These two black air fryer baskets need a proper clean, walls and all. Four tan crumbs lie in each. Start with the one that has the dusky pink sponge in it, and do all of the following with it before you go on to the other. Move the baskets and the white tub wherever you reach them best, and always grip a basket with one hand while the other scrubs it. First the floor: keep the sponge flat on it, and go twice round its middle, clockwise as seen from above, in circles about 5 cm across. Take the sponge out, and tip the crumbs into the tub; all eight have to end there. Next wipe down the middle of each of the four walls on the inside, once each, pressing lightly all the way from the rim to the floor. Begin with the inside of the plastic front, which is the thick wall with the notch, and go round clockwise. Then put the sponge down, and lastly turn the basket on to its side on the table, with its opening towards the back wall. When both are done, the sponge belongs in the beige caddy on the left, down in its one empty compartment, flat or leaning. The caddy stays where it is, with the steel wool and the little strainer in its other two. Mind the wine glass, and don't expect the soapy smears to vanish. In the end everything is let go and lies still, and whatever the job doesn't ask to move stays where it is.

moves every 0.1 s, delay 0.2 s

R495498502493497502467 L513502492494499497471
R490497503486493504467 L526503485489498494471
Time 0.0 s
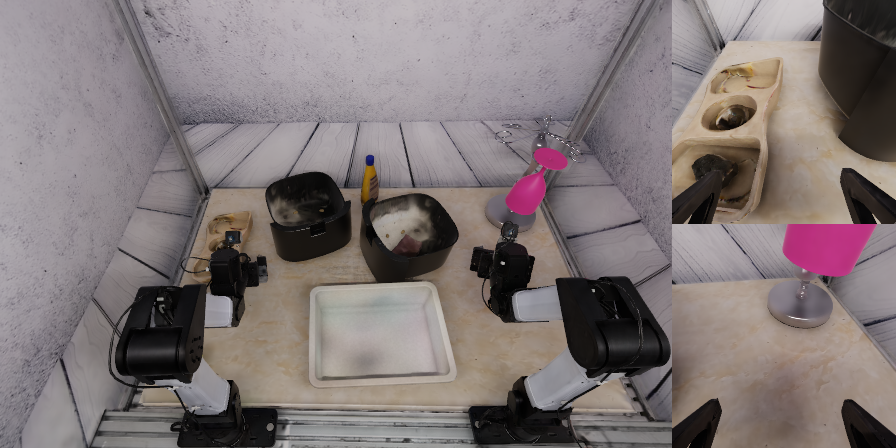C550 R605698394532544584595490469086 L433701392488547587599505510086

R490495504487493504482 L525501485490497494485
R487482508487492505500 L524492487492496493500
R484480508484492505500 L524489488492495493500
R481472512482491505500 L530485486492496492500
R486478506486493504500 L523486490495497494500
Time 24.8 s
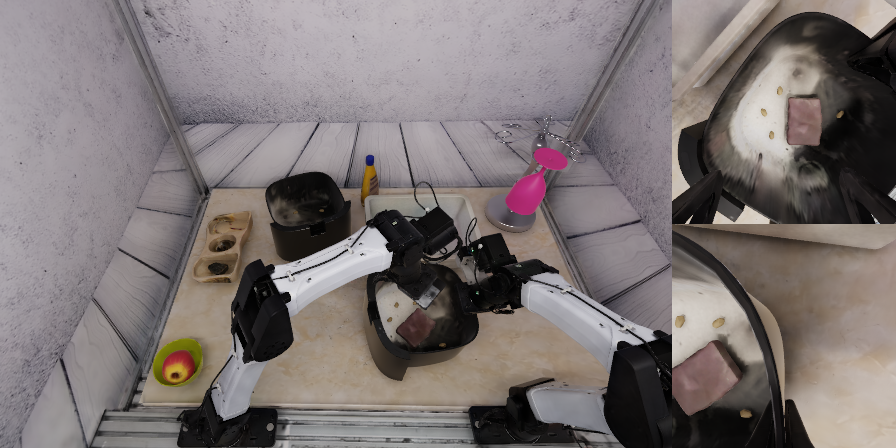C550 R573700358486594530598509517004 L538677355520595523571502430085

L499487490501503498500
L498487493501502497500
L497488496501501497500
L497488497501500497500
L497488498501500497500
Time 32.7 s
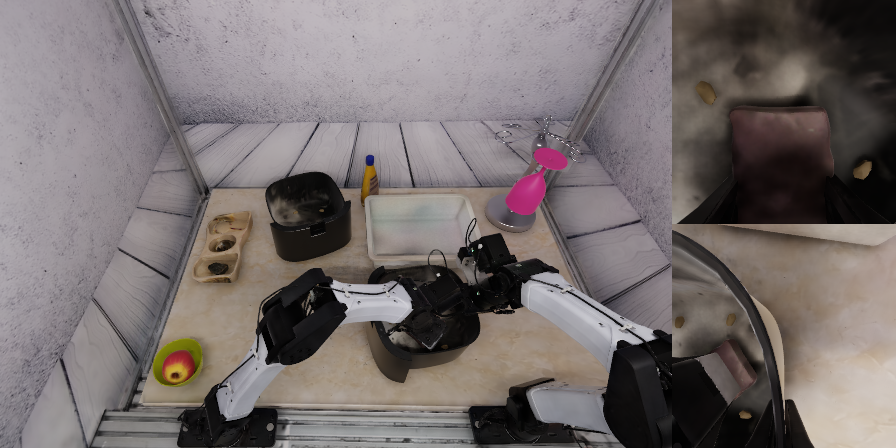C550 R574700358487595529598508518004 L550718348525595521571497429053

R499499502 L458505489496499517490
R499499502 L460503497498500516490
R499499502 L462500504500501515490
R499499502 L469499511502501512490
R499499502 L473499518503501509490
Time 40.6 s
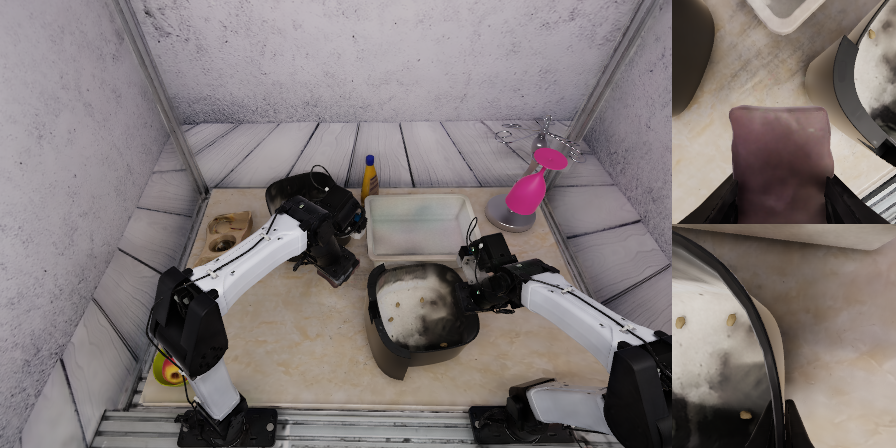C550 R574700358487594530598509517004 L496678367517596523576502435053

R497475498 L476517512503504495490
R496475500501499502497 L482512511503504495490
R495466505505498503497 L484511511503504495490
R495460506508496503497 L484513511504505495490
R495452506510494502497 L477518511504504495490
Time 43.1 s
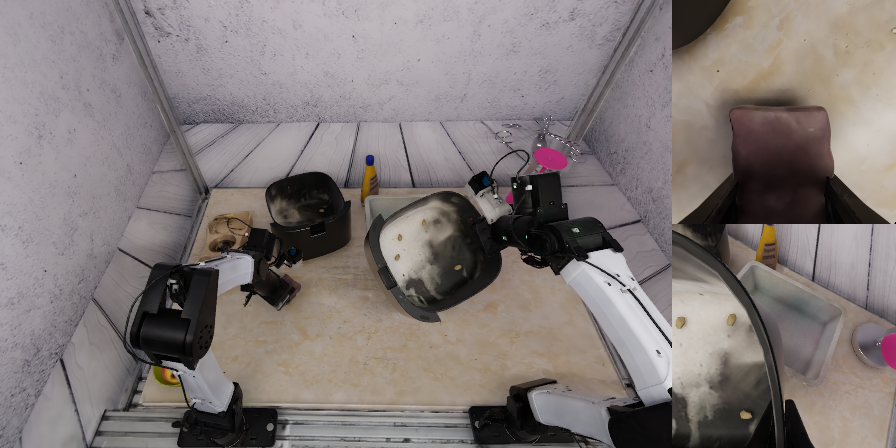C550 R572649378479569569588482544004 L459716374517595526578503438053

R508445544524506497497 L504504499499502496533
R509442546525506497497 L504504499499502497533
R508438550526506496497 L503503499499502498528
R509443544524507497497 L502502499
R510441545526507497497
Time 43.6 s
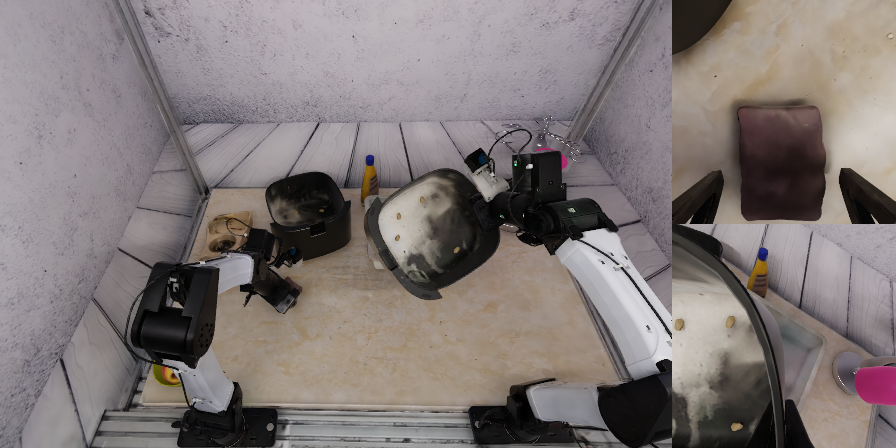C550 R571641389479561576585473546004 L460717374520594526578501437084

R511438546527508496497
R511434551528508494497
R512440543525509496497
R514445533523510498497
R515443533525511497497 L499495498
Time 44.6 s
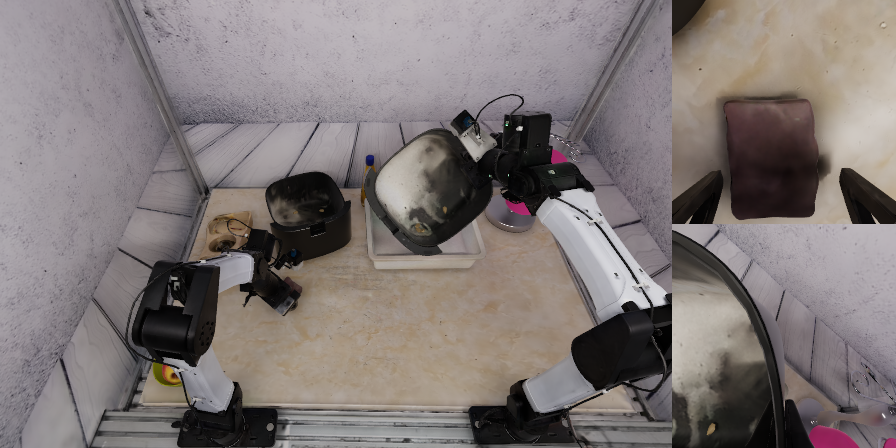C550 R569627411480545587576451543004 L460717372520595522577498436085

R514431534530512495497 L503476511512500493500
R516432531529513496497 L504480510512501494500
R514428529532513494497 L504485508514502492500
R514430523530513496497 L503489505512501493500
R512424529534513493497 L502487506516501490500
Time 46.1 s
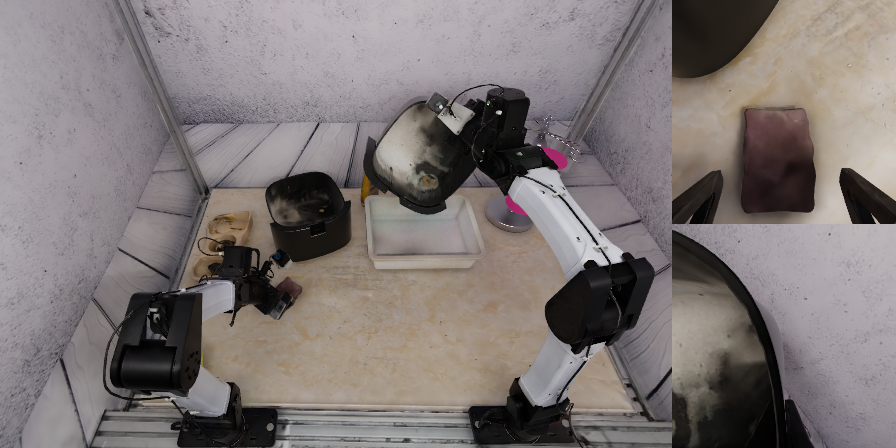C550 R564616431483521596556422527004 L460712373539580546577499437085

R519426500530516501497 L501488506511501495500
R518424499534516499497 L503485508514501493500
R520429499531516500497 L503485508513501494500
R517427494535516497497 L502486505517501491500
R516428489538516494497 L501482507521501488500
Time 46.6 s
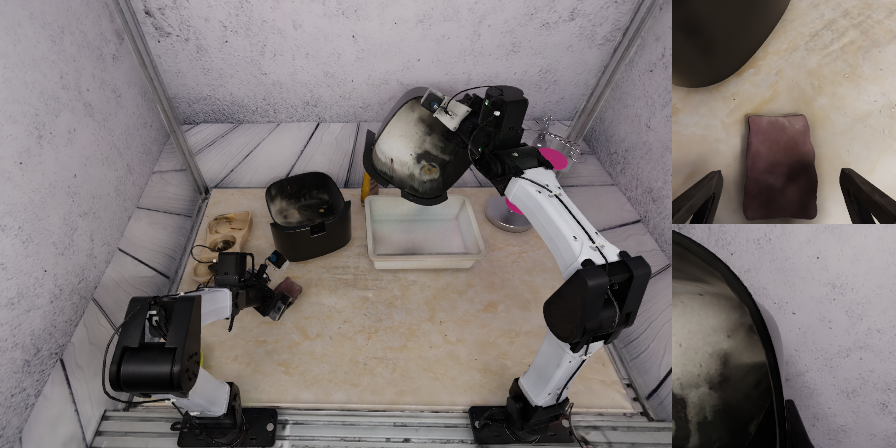C550 R562610432481512598550415519004 L460712373544573552577499437085

R514428480541516491497 L499488502522500485500
R518429479537516495497 L501486505518501488500
R524422478534517501497 L504484509514502493500
R530412477533517506497 L505480513512502496500
R532408477533517508497 L504483510509501497500
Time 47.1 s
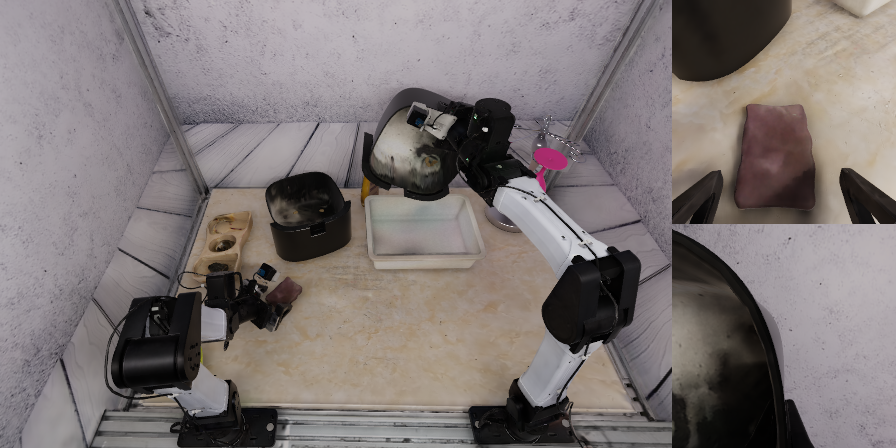C550 R556614433478503598534407510004 L458713371552559562578498437085

R532411477531517509498 L503488507506500498500
R532416477529517509498 L502491504504500498500
R532420478528516509498 L502494502503500499500
R529427481526515509498 L502496501
R521434478529513504498 L499503495505500495500
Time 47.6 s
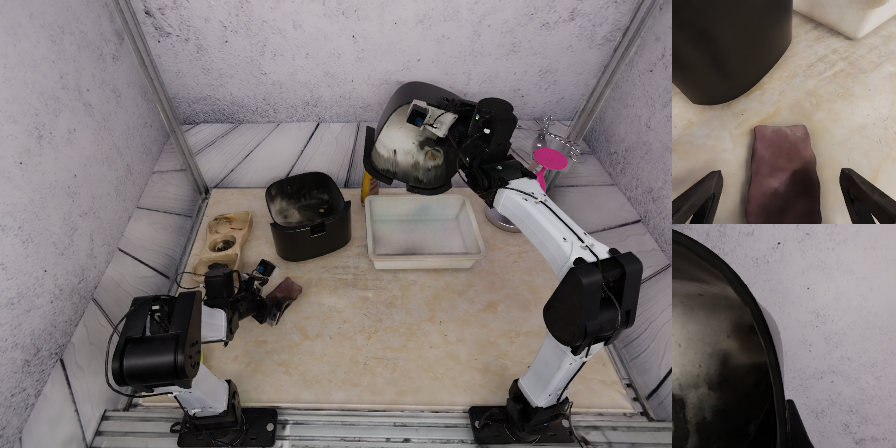C550 R557608431480496598534406503004 L459710373553554566577501437085

R513447475531511498498 L499503495504500495500
R505459471532509492498 L499504496503500496500
R501471469531508489498 L499497503503500499500
R500475468530508488498 L498496504503500500500
R501474466532508488498 L498500502
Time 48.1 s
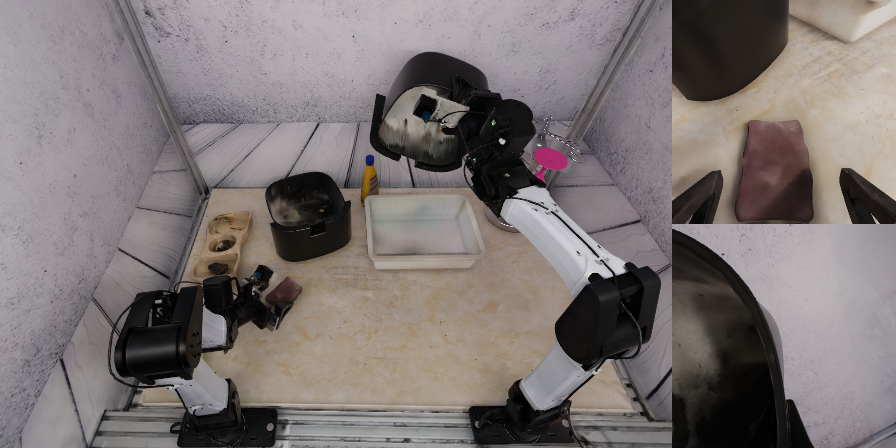C550 R559593421485470594527407475003 L459711372556548567577500437085

R502470462534508488498 L498501501
R502464458536507488498 L498502500
R502460454538507488497 L499502500
R502459452538507487497
R501463453537507487497
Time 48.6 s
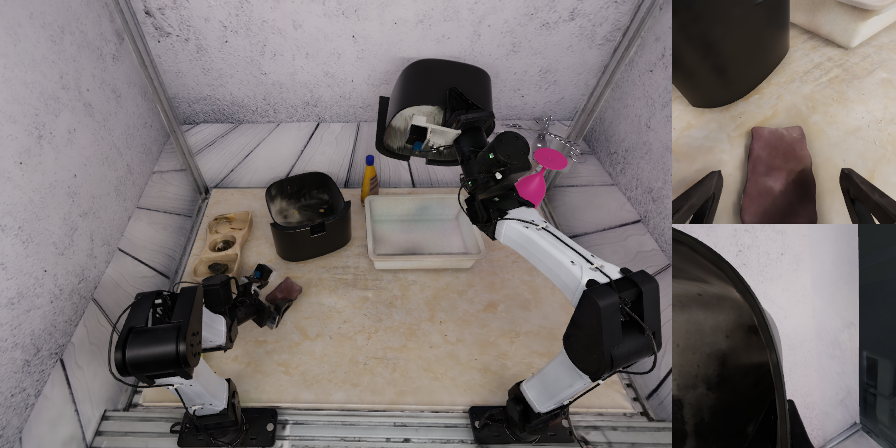C550 R555593414479454586509411455004 L459710372556548568577500437085

R503468461531507491497
R502477467528507490497
R500485472525507489497
R498492476523508488497
R500494482519508491497
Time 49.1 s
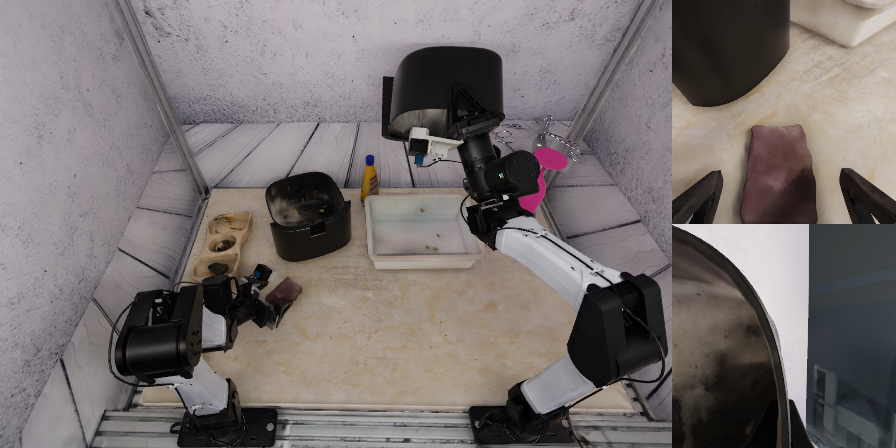C550 R553586403471437572498426433004 L459711372556548568577500437085

R502496485517508492497
R503498486517508492497
R503500487517509491497
R502502488517509490497
R502502489517510491497
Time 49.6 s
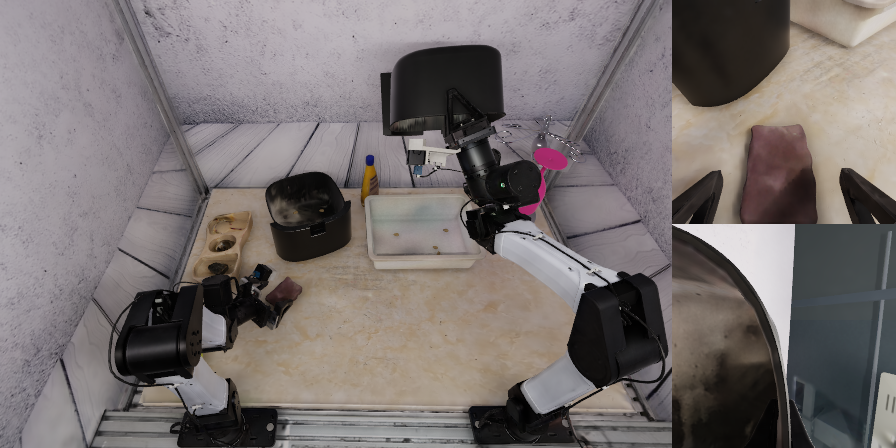C550 R550586399463433564492433426004 L459711372556548568577500437085

R505501492515510493497
R507500494514510496497
R508500497512510497497
R509501498511510498497
R509502500509511498497
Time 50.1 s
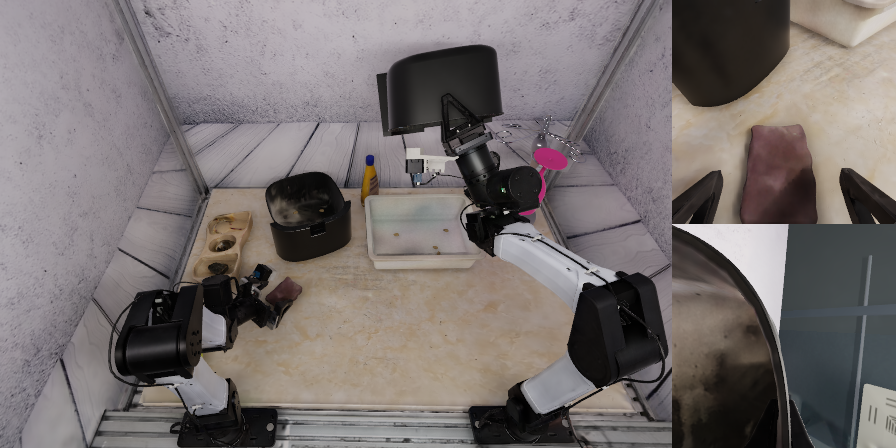C550 R548586396458431559489439422004 L459711372556548568577500437085

R509503502509511498497
R509503502508510499497
R507501502507508500497
R505501502505506500497
R502501500504504500497
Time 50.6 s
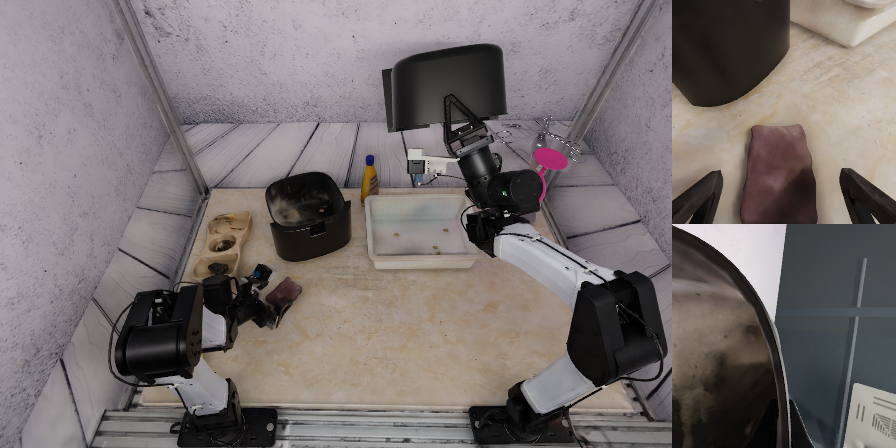C550 R550586396460429558484444419004 L459711372556548568577500437085

R500499497503502499497
R499497495504501499497
R499495493504500499497
R499494493505500499497
R500494494504501499497
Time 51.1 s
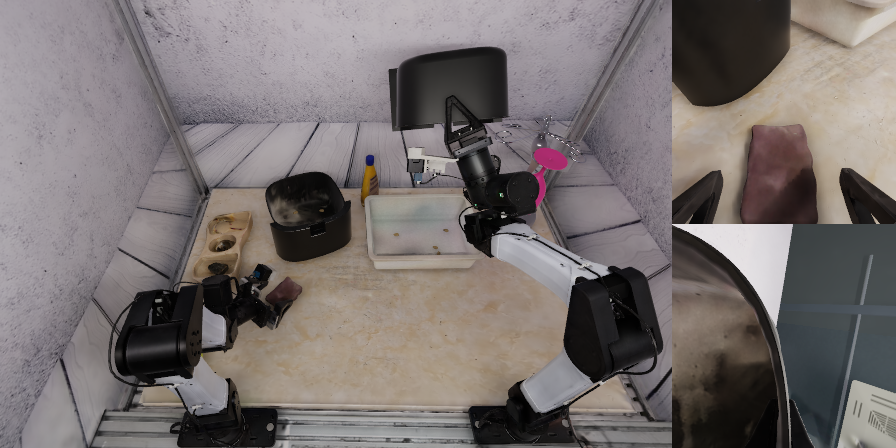C550 R550588398462429559482443420004 L459711372555548568578500437085

R504498498497501503497 L499502503502499500500
R507503503490501507497 L498505505504499501500
R510507504483501511497 L498510504504499501500
R511510503477500514497 L498512502503499500500
R512509499475498517497 L499512499
R513505495475496520497 L499513497501499500500
R513504493476495522497 L499506498
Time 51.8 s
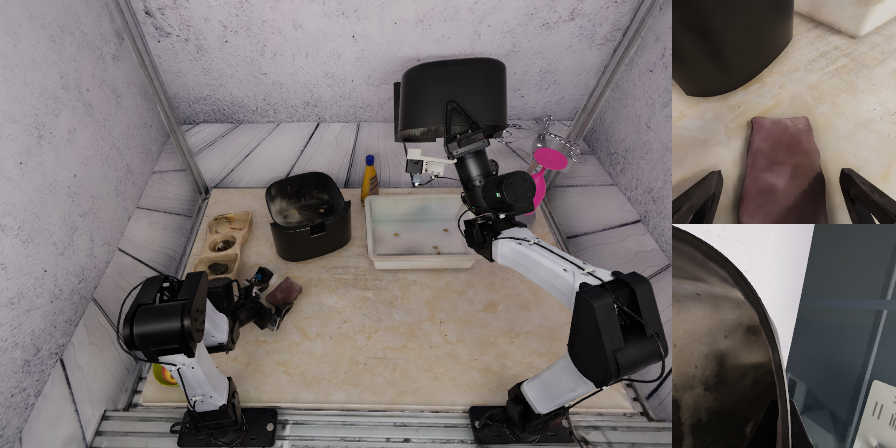C550 R553594402470439574480429433004 L459717372555549567578499437085

R513506493477495523497
R512510493476495524497 L499497500503500500500
R511514494475496525497 L499498499
R510518495475496526497 L499499498
R510519494475497526497 L500499498
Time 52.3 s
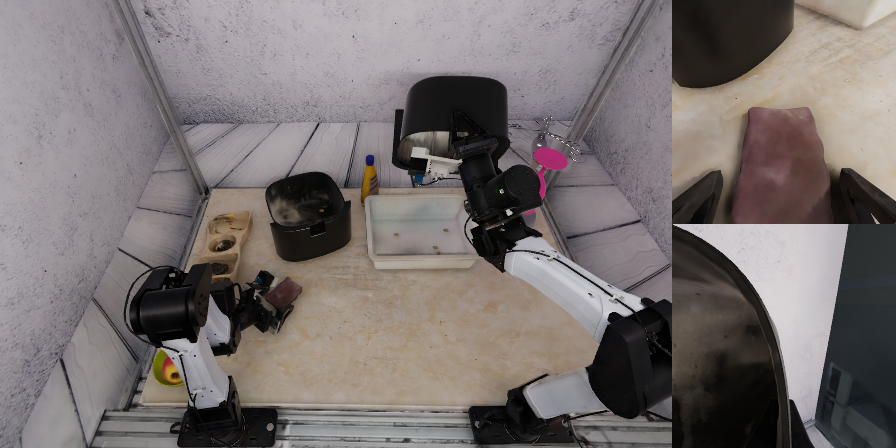C550 R556597401480454587490413452004 L458719372555549568578500438085

R511518493475498527497 L500500498
R512516491476499529497
R513513489477501530497
R512509488478502532497
R512505486480504533497
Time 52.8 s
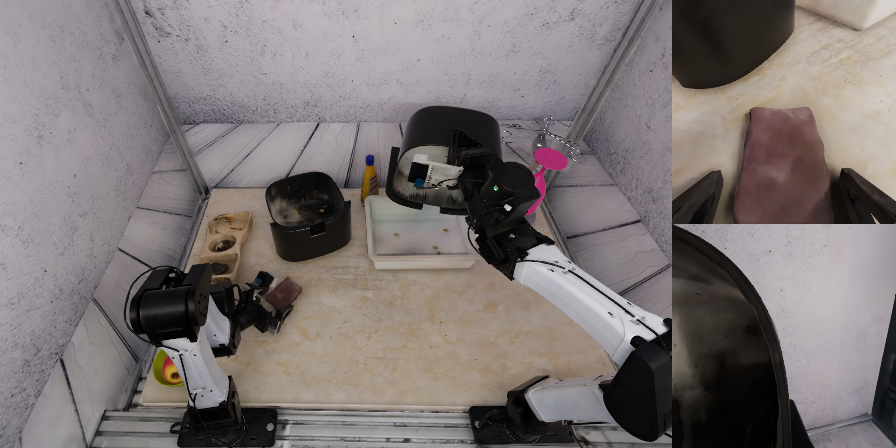C550 R558611401488484598505401485004 L458719372554548569578500438085

R513504484481506534497
R513506482481507534497
R513510482480509534497
R513515482479511534497
R512519481478512534497
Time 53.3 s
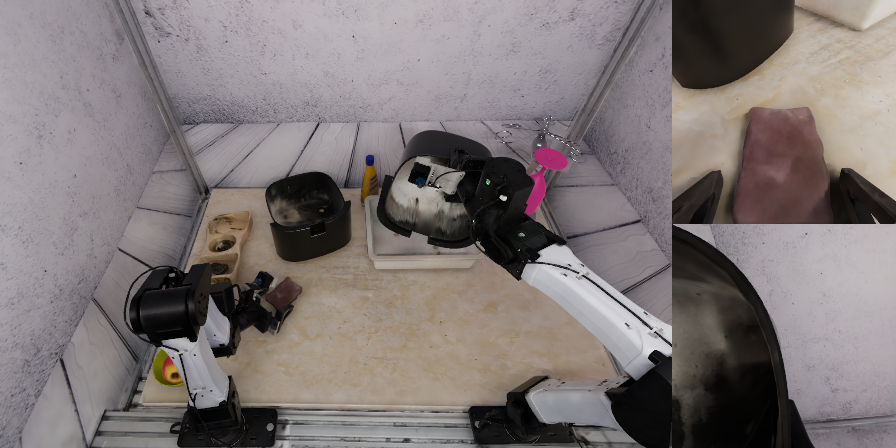C550 R559618398493505600520402507004 L458718372555548569578500438085

R511522479478513534497
R511524478478515534497
R510527477478517534497
R508528476477518534497
R506531475477520533498
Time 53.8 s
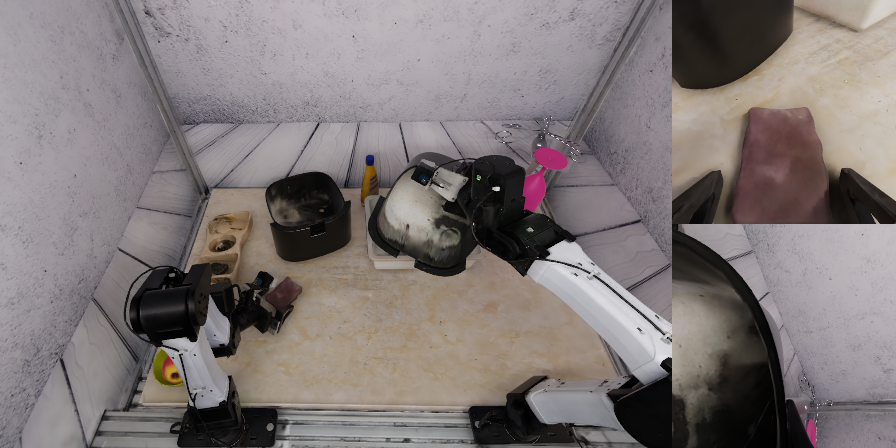C550 R560628393497531595542414529003 L458718372555548568578500437085

R505533475476521532498
R503537475476523532498
R502542474475524531498
R500544472474526530498
R499544469474527529498
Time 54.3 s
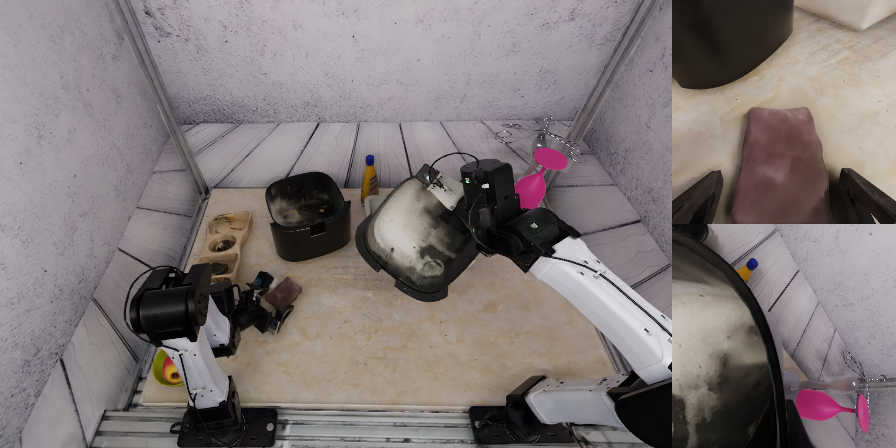C550 R560636387498548588560430539004 L458718372555548568578500437085

R498541467474529529498
R497540465475531529498
R495539464475532528498
R493538462475533527497
R490538460475534527497
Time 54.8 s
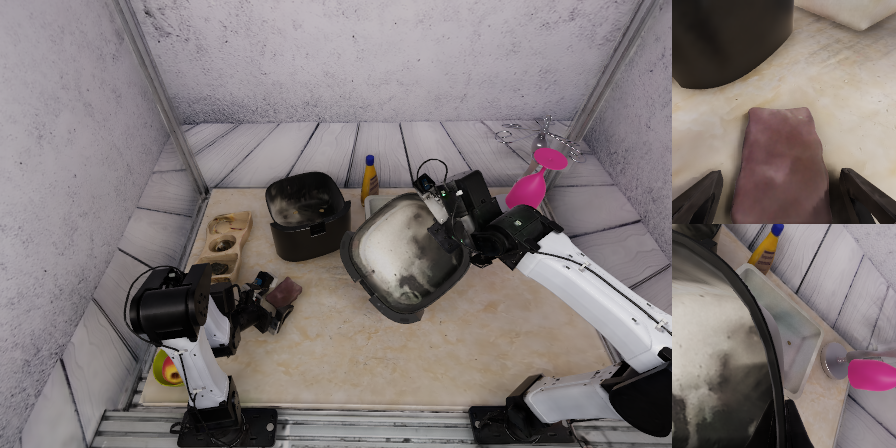C550 R556648379500567574577453542004 L458718372555548568578500437085

R489537458474535526497
R487535456474536526497
R486534455474537525497
R486532456475537523497
R488528458476536521497
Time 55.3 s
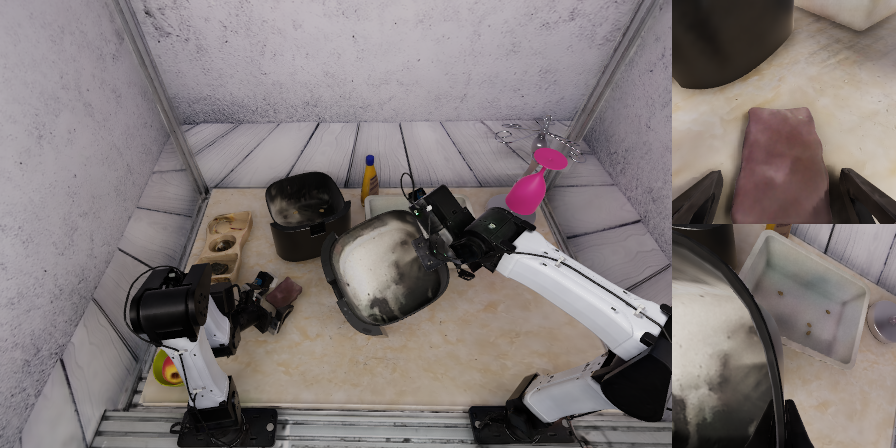C550 R547660369498581558593479532004 L458718372555548568578500437085

R493524463478534518497
R497520466480532515497
R499517469482529512497
R500516471483527510497
R501516473483525508497
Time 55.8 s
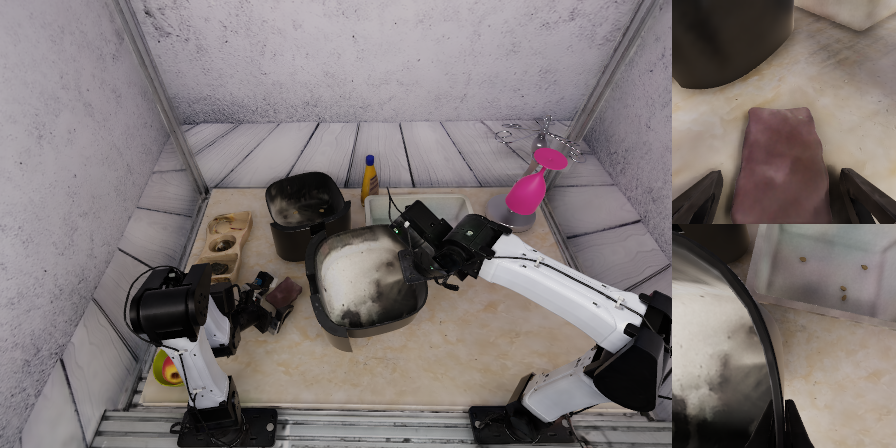C550 R541665362494588548598497518004 L458718372555548568578500437085

R503515474484524507497
R504514475485523506497
R504513476485522506497
R504513476485522506497
R505513477486521505497
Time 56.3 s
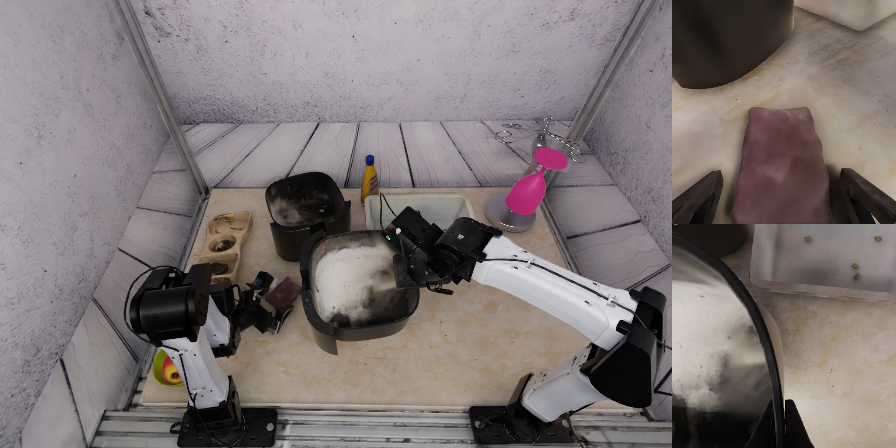C550 R537668358492590543599504511004 L458718372555548568578500437085

R507511478487520504497
R509510480487519503497
R510510481488518502497
R511510482488518502497
R511510482488518501497
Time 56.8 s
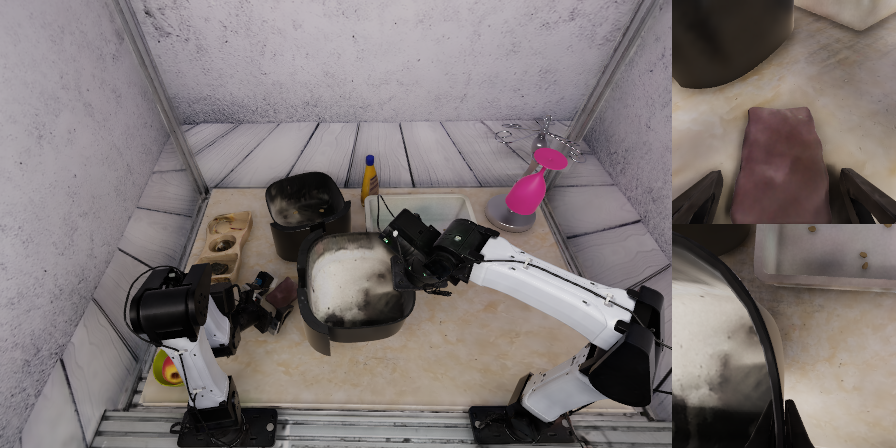C550 R536669357491591541599507508004 L458719372555548568578500437085

R510509483489518501497
R509507486491516501497
R508503490494515502497
R507499494496513503497
R504498498498511503497
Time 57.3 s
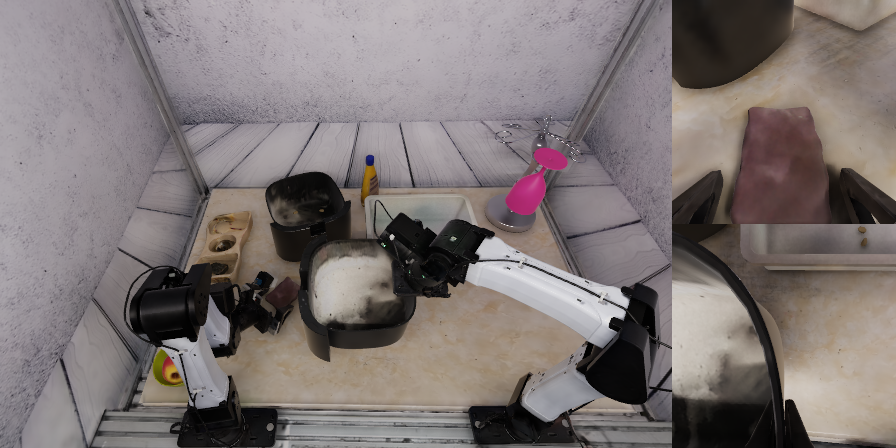C550 R537672353494594534600505502004 L458719372555548568578500437085

R502497500500509503497
R501497501501507503497
R500497502501505502497
R500497502501503501497
R500498502
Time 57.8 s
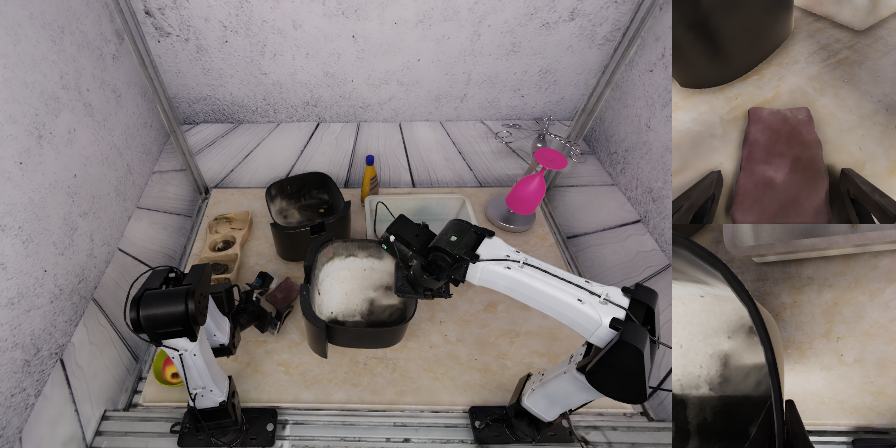C550 R539672352496595531600507493004 L458719372555548568578500437085

R501499502
hold
hold
R497511507503499502497 L500500500500500500460
R493523512506498504497 L500500500500500500460
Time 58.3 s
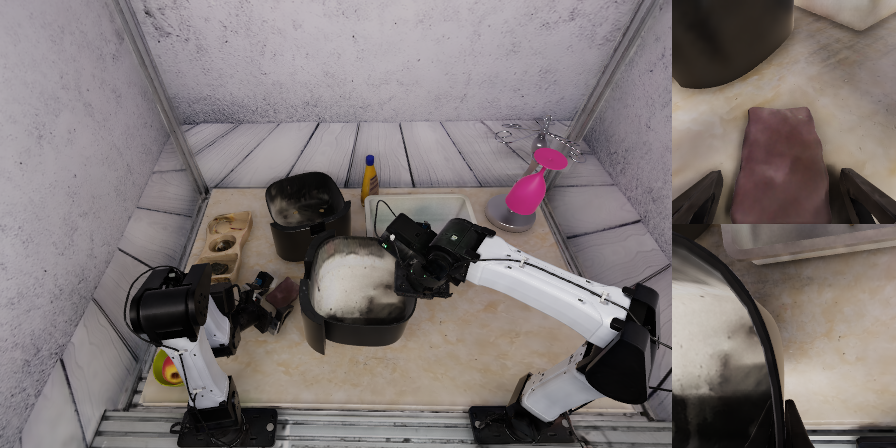C550 R538671352495595532599508491004 L458719372555548568578500437085

R493537513506498504497 L500500500500500500460
R496544512506498503497 L500500500500500500460
R498533511506498503497 L500500500500500500460
R497530510506499503497 L500500500500500500460
R496530510506499504497
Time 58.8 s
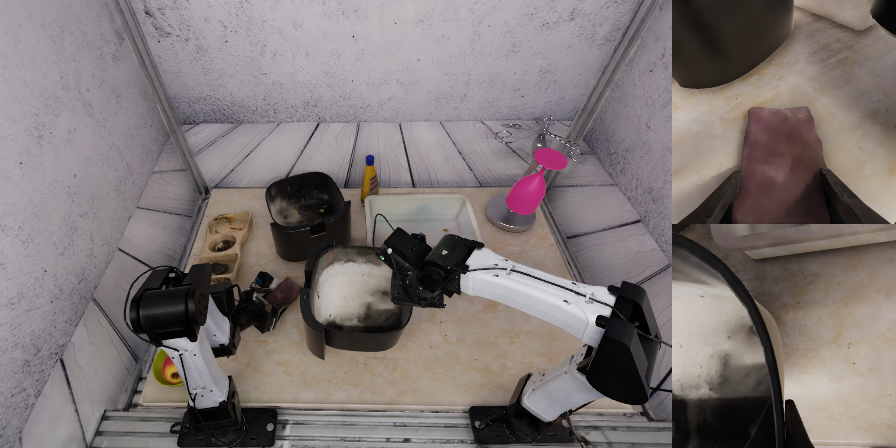C550 R538683353495594533599508492004 L458719372555548568578500437053

R496531508505499504497 L501493496496500499490
R499531505503499503497 L502486491492500498490
R500527503502499501497 L501474495488495497490
R500524502 L500466501486490496490
R499518502 L500466506483486495490
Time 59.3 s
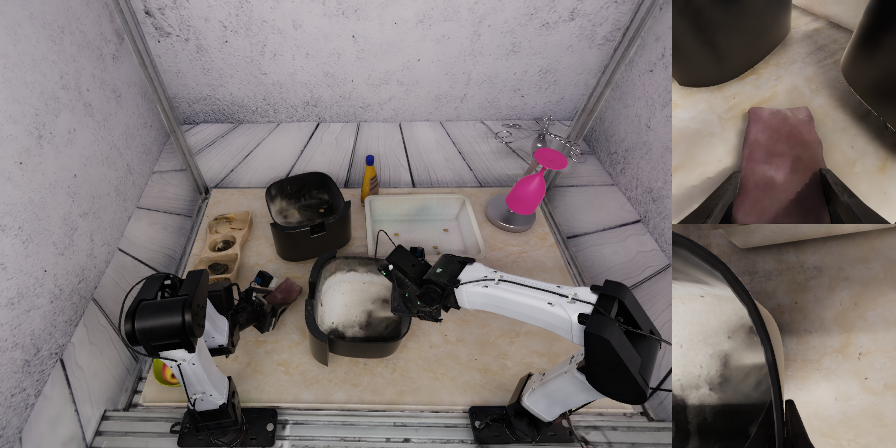C550 R539695354494594535599509492004 L458716371555550567578497438053

R498513503 L502470506479483495490
R499510502501499500540 L503474503476481495490
R499509502501499500540 L504475502475479495490
R504511503499491495540 L504473501476477496490
R515520498496482487515 L504471500477476497490
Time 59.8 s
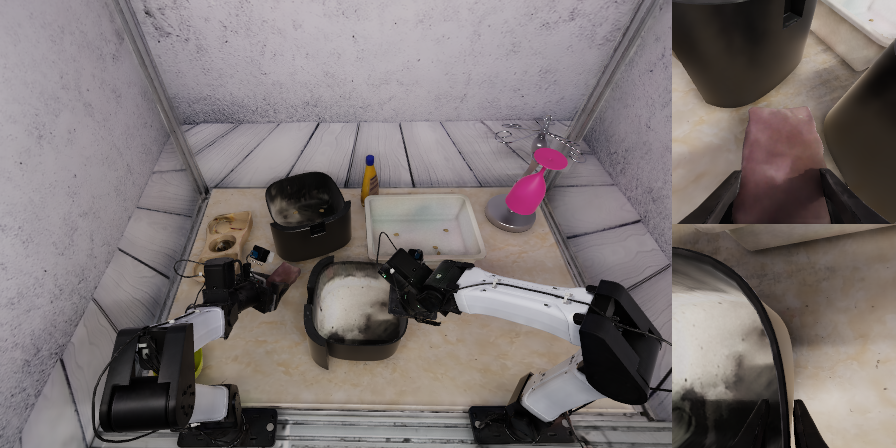C550 R533694358483590541597522492042 L460699374547559566587483453053

R518523501496476484508 L506468499479475498490
R517522503496472483500 L507465499480473499490
R515523503496470483500 L510464497482472500490
R514524503496469483500 L511464495483471501490
R513529501495469482500 L514468491484470502490
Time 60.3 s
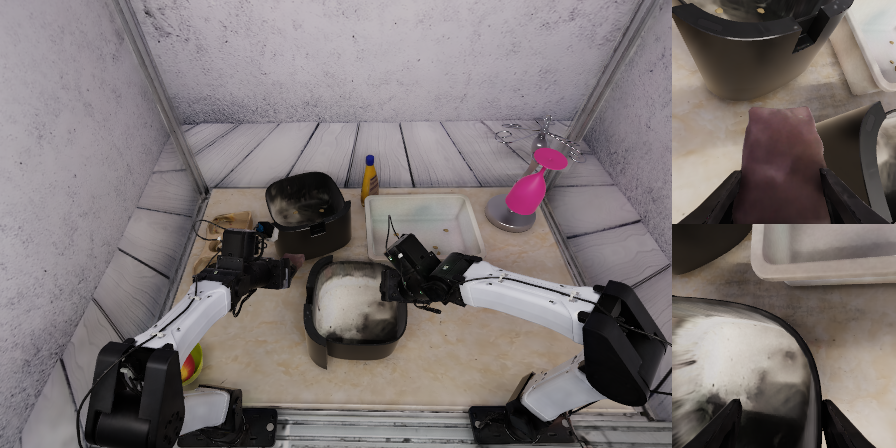C550 R532691364474586543597524510056 L466687376535572560594472478053

R512532500495468483500 L515473488485469504490
R509534499495469483500 L517475484487468505490
R508535498495469484500 L516475482489467506490
R509536492493475485500 L506482486493472506490
R509537491493476485500 L505484484496473506490
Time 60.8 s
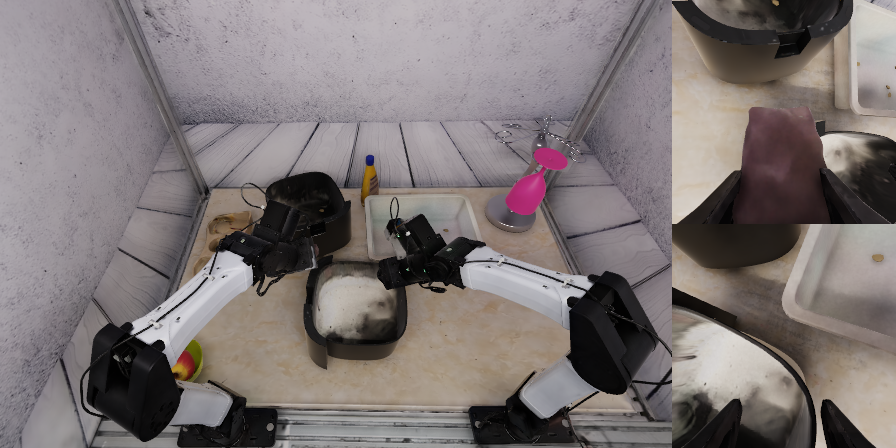C550 R530688374465584542589517542056 L481673372517584552595472512053

R509538491492476485500 L508485481497472507490
R510538490492479486500 L509484485499476506490
R510539492492479486487 L515484483500477506490
R510540493491478486487 L513487480500475507490
R509540493491480486492 L511488481501477507490
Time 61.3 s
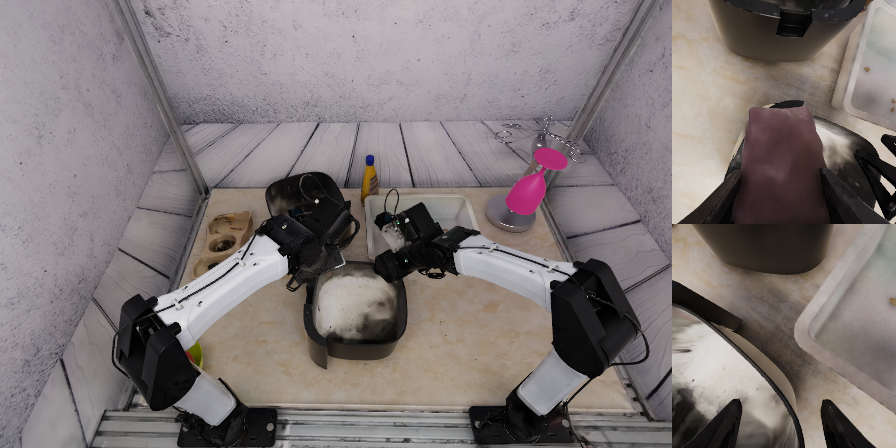C550 R527689379459583538578511561051 L490669365502588547590478537053

R512541486489485487500 L513490481502481506490
R515541478488489487500 L506492484503483506490
R516540475487492487500 L506491488504486506490
R517540476487494487500 L501492492504490505490
R517540476487495487500 L500492493504492505490
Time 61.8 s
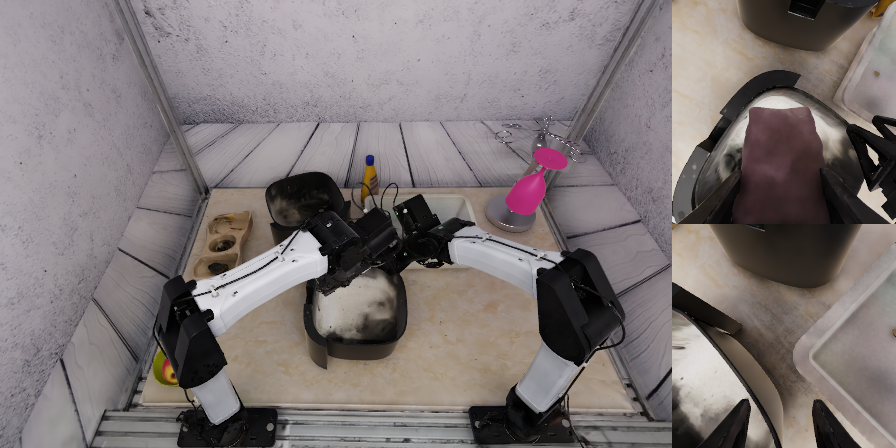C550 R525689384455582536570507571044 L500668359490589544582483554053

R518540476486496487500 L499491495504493505490
R517537476487497488500 L502490496505494505490
R516529479489498490500 L503491495504496505490
R514520482492499493500 L500492495504496505490
R511513487494500495500 L499491496504496505490
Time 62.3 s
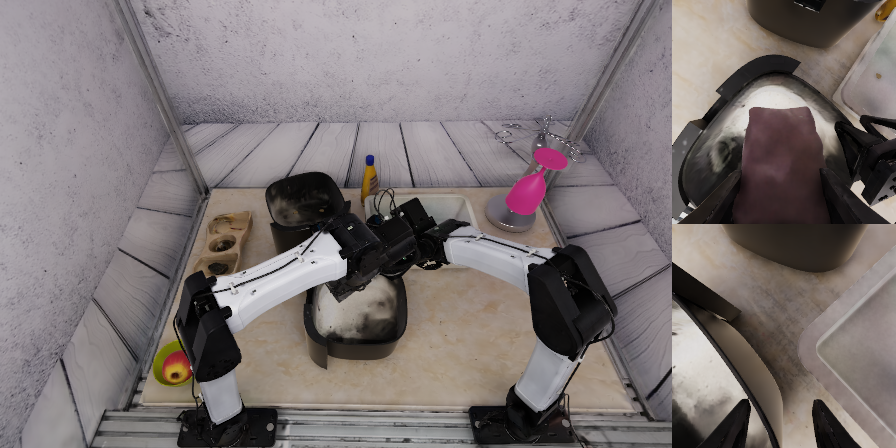C550 R527695381459587529567507574044 L504669356486589543579483559053

R507508492496501497500 L499491496504497505490
R504503496 L499491497504497505490
R501501499 L497491498504498505490
L494491499505498505490
L493491500505499505490
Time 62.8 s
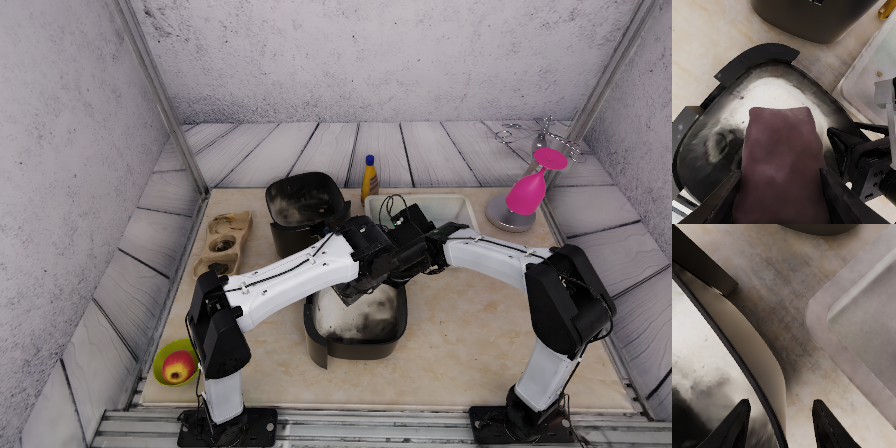C550 R529699378463590524567508574044 L507669354485589543577484562053

L493491500504500505490
L493491501504500505490
L493492501504500505490
L494493501504500504490
L496495500503500503490
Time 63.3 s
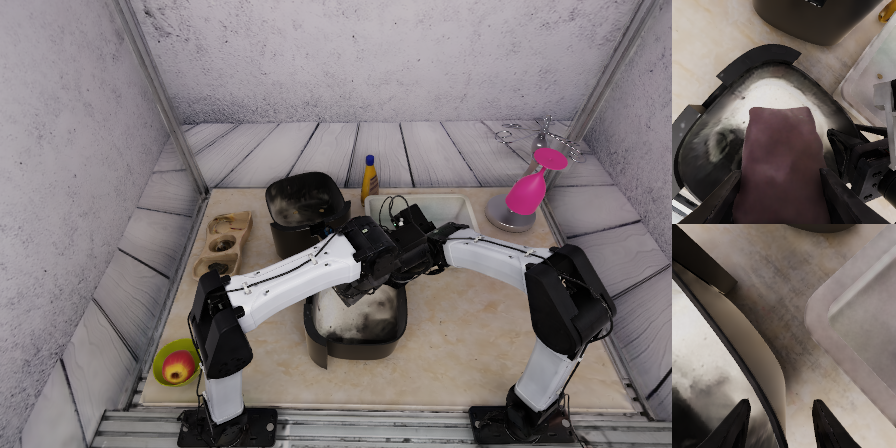C550 R529699378463590524567508574044 L506668354483588544577484562053

L498497500
L499498500
hold
hold
hold
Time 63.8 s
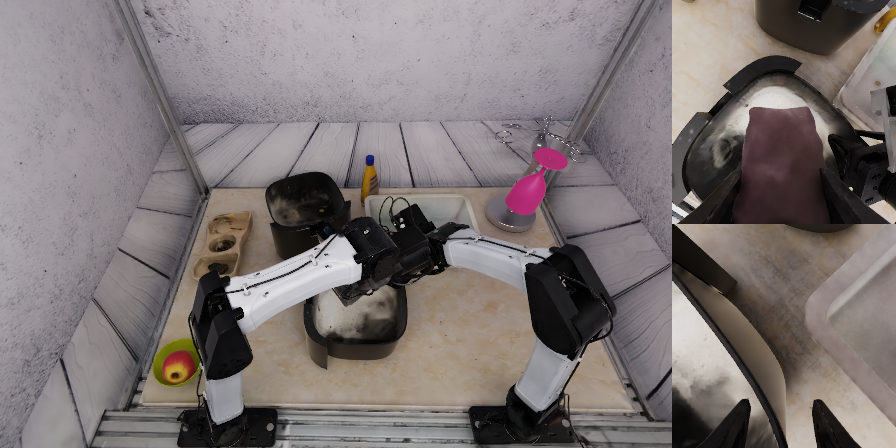C550 R529699378463590524568508573044 L505667354480586546577484562053

R494499503500498500484 L500509502499499501490
R489499505500496500484 L500519504498498502490
R489499506501496500476 L498527505497498503490
R492496506501497501484 L496533506497498504490
R494494503501497501492 L495530506497498503490
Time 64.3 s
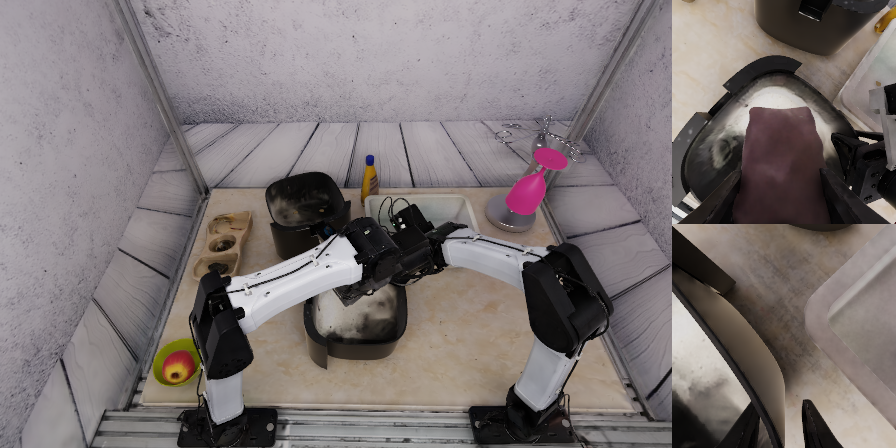C550 R529700379464590523568508573021 L505669355479586546577486562053

R496494503502498500494 L494523508
R496494503502498500494 L493518508
R496495503 L493515507499499501490
R495495501 L493513506
R495495501 L493510506
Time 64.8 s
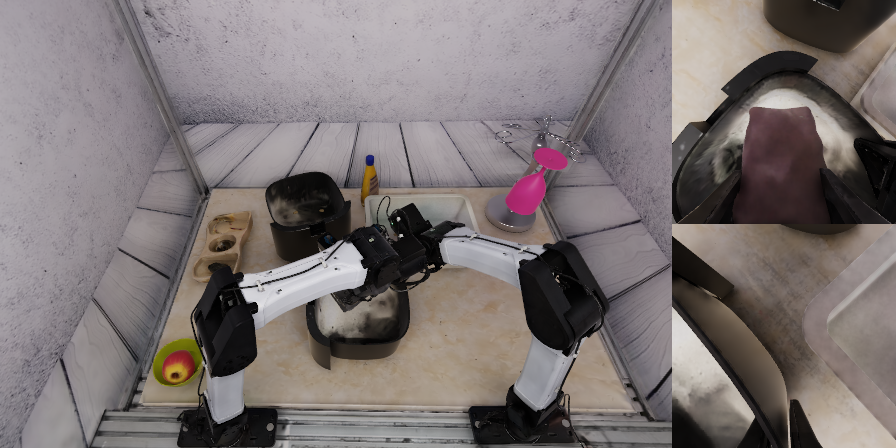C550 R528700379464590524567507574011 L503677356475586543576490564053

R496495500 L491511505
R496496500 L492508505498501501490
R496496500500499502490 L494504504
R497495500500499502490 L496502503
R497495501500499502491 L497502502
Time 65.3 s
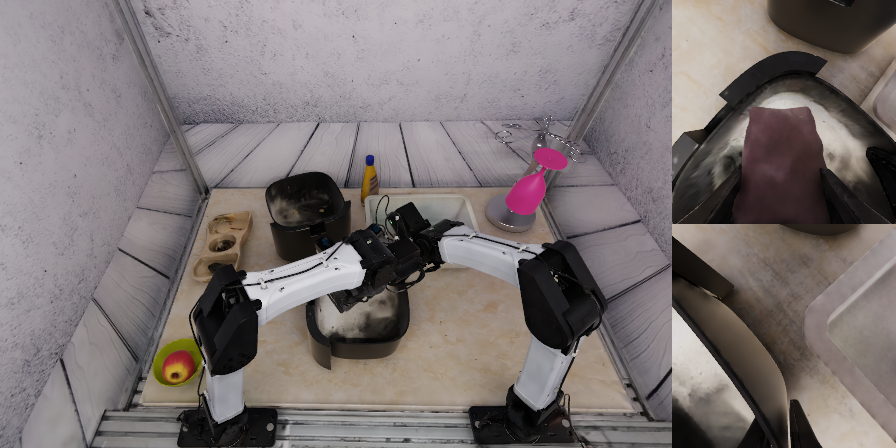C550 R528700379465591524567507574010 L501680357473586543576491565053

R497495501 L497501501
R496495501 L497501501
R496495501 L496502501
R496495501 L497502500
R496495501 L498501500
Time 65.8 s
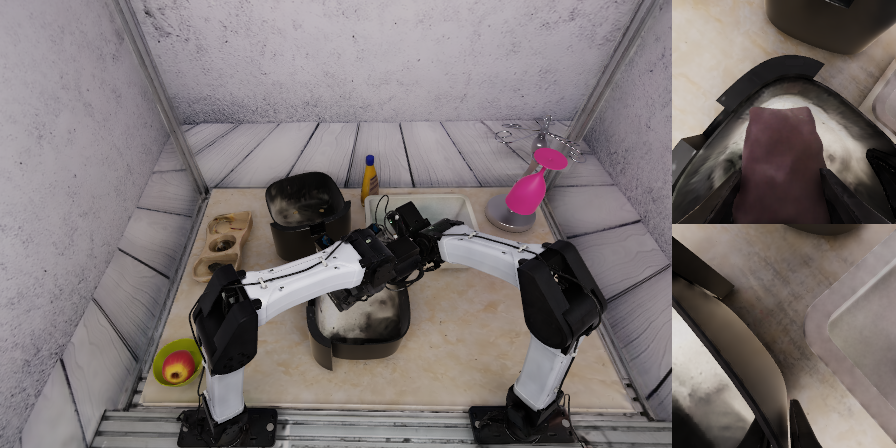C550 R528699379465591523566506575010 L501680358473586543576492564053

R496495501 L500498499
R496496501 L500498499
R496496501 L500498498
R497496501
R497496501
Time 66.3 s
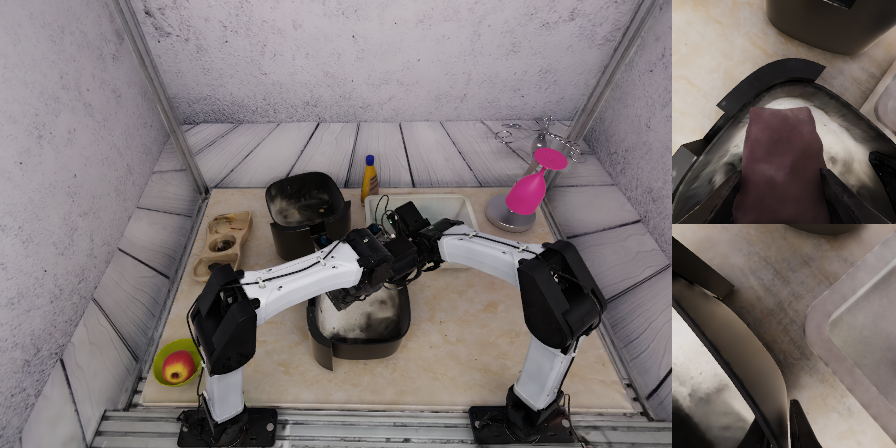C550 R528699379465591523566506575010 L501680358474587543576491564053

R497496501
R497496501
R497496501
R497496501
R497496501 L494500498498496500490
R497496501 L489500496496492500490
R497496501 L486502498496492502490
R497496501 L486503499498493503490
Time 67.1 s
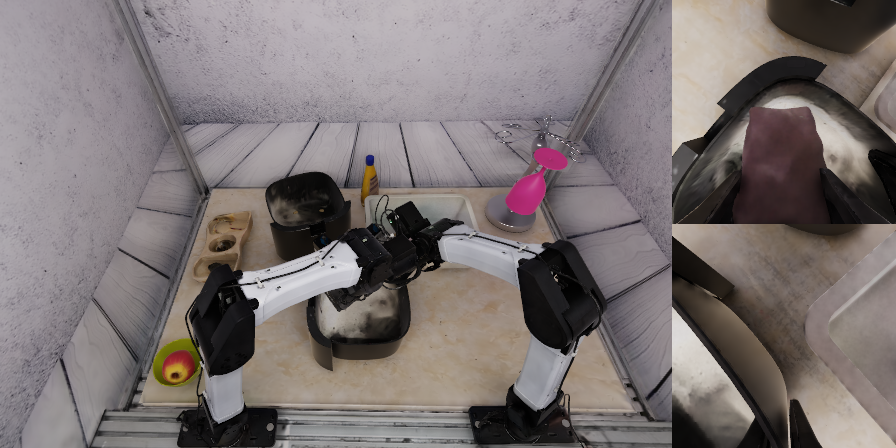C550 R528699379465591523566506575010 L500681358474588541575492565053

R497497501 L490511500499496503490
R498497501 L492520500499497503490
R498497501 L493529499499497504490
R499497501 L493533499499497504490
R500498501 L494534496500497504490
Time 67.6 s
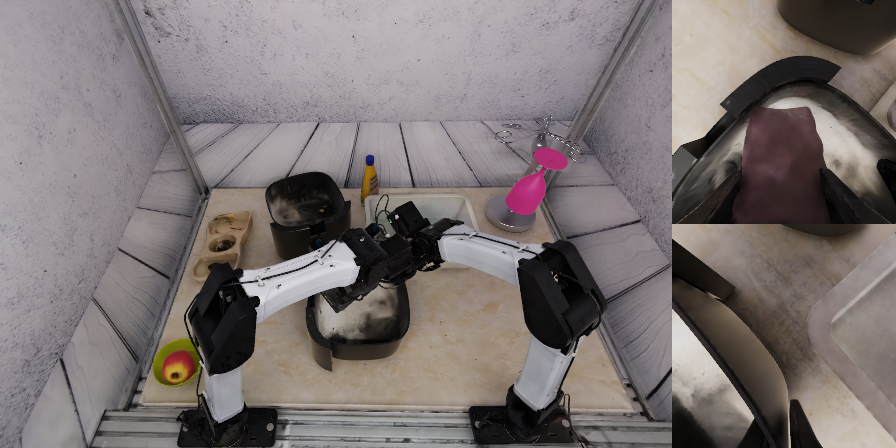C550 R528699379464590522566508575011 L499684358473588539573492568053

R500498501 L494537494500497504490
L495539491499498505490
L496539489499498505490
L496537490499498505490
R502499501 L496536491498499506490
